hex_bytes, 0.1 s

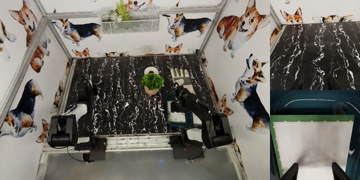R 268 943 403, 3 98 17, 100 -2 -6, 58. L -327 849 563, -6 43 90, 100 6 4, 40. Camera 983, -2 86 52, 100 3 0

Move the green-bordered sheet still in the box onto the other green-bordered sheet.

7A48138297F57A78025F6800800800800800800922
